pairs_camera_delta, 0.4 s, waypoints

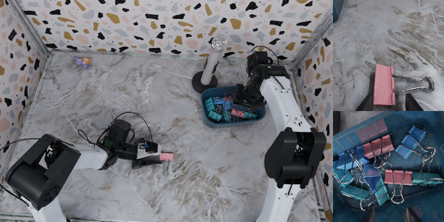R 280 -28 893, -3 30 95, 96 27 -5, 34. L -30 170 866, 88 25 41, -5 90 -43, 39. Camera 873, 2 -46 -89

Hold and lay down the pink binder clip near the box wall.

R: position x=+3 y=+24 z=+8 rotation rx=-5.2 ry=+1.0 rz=+0.6 grip=+1 | L: position x=-39 y=-42 z=-44 rotation rx=-3.0 ry=-7.3 rz=-6.6 grip=+12
